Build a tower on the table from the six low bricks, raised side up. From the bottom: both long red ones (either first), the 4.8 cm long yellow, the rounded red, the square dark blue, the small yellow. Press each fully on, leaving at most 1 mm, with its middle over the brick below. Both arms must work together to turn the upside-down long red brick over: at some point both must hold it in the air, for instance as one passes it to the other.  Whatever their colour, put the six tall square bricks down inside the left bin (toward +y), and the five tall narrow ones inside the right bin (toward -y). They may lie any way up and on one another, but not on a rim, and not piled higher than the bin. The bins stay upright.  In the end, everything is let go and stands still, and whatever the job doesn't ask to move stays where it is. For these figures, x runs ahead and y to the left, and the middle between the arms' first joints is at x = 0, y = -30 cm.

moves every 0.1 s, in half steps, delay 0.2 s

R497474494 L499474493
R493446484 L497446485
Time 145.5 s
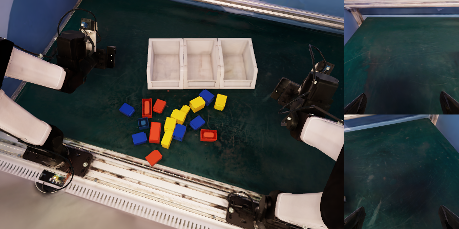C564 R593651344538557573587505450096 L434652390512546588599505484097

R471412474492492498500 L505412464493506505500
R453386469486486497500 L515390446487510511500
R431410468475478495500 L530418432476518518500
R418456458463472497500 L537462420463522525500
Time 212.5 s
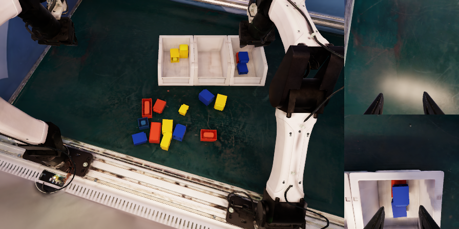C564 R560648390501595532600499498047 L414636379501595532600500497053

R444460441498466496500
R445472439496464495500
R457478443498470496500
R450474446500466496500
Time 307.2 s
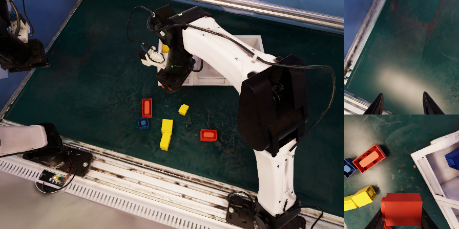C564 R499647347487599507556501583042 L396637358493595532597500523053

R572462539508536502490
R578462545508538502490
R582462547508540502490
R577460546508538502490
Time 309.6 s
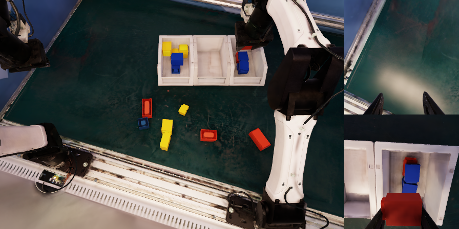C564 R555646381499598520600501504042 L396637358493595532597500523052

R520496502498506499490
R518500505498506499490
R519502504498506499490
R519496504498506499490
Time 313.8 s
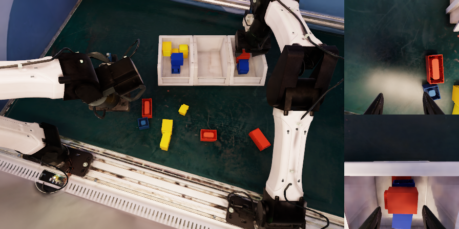C564 R558660386498598519600503499053 L459649333501592540600500498052

R500480500 L580500486511498497500
R500464500505500499500 L581502484511498497500
R500448500510500499500 L580504481512498500500
R500436500513500498500 L578504480512500500500
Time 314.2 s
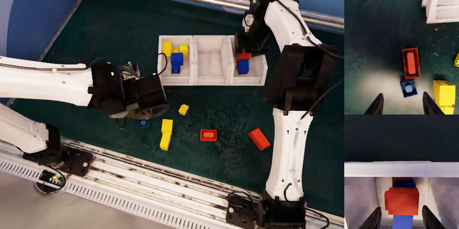C564 R558660386497598519600503499053 L472651328503590542600500495052

R500436500513500498500 L552500490512498500500
R500424504515500497500 L540500495510498499500
R501420507517500498500 L534500496509498500500
R500422504516500500500 L541500493508500502500
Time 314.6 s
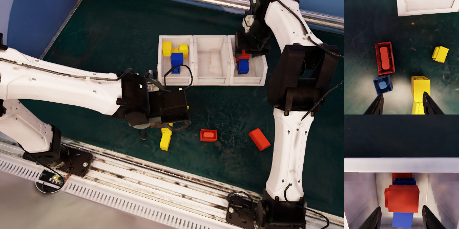C564 R558659385497598520600503499053 L483652325504589545600498493052

R500424504514500499500 L538502494508500502500
R501428503514500499500 L528500495508500502500
R501432503513500498500 L520500497508500502500
R501430503513500498500 L513504501508498502500
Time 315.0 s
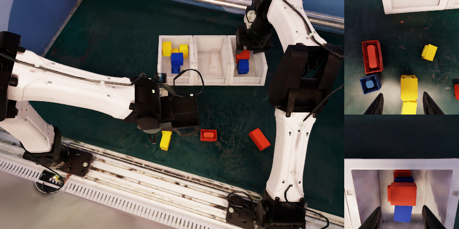C564 R558656386497598522600503499053 L489653323505589546600498492052

R499430502514500499500 L510510503507498504500
R499428502514500499500 L507514504507498504500
R499424502514500499500 L506514501507500504500
R499430502513500498500 L506510501507500504500
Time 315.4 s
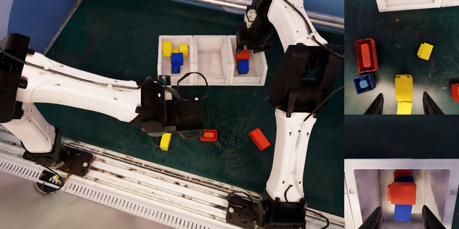C564 R558654386497597523600503499053 L491655322505589546600499492052

R500440500512500500500 L503506502507500504500
R500442500510500499500 L500504504507498504500
R499442502510500499500 L500500504507498504500
R500442500510500499500 L500500504507498504500
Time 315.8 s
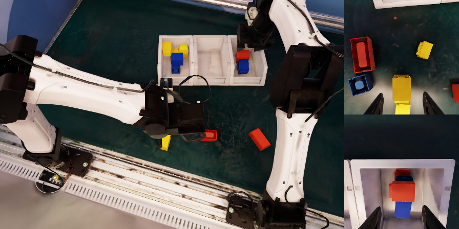C564 R558653386497597524600503499053 L492656322505588546600499492052

R500442500510500499500 L498500503507500504500
R499446502510500499500 L498500503505500503500
R500458504510500499500 L496498502
R499480502 L496498502
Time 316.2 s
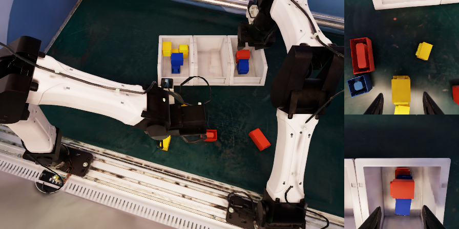C564 R558648386497596527600503499053 L492656322505587548600499492052

hold
R498514499
R498516499
R501516498
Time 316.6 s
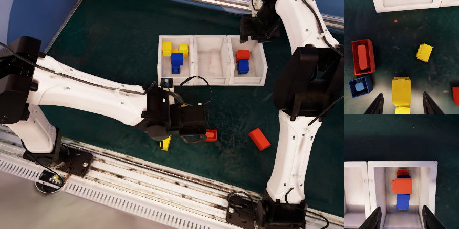C564 R558643386498595530600503499053 L492656323504587549600500492052

R501516498
R500514500
R501508503
R501506505
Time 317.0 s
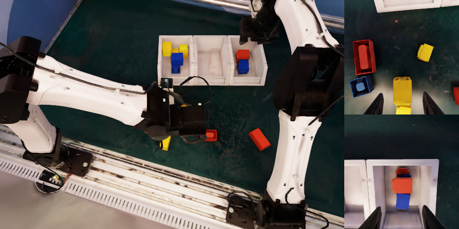C564 R558644386498596529600503499053 L492656323504587549600500492052

R502506504
R501506503
R500506500
R500506500
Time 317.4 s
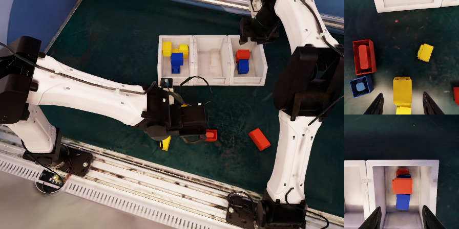C564 R558644386498595530600503499053 L492656322504587549600500492052

R500506500
R502506501
R500504500
R500506500 L505522496
R500504500 L508542491499500497500
R503504499 L507562492
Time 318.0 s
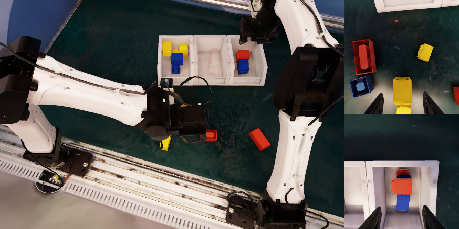C564 R558644386498595530600503499053 L492656322504587549600500492052

R500504500 L501574494
L494566499
L491554500500498500500
L496532500
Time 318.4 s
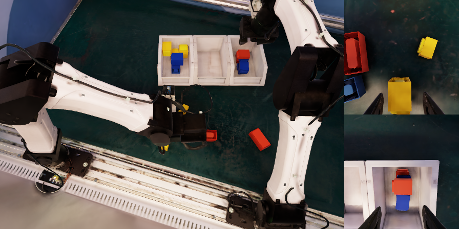C564 R559645386498596529600503499053 L492666321503587549600501491052

L496520500
L493514501498500499460
L489514499500500500460
L487514499499500502467
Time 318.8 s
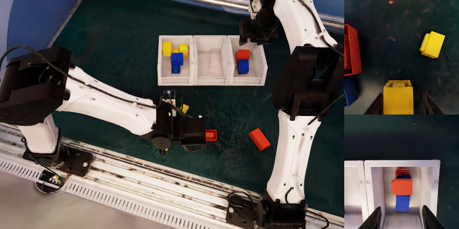C564 R559645386498596529600503499053 L493668321504587549600500491033

L484512500498498503470
L481498501497498505470
L479484500499498506470
L479446500499498506490
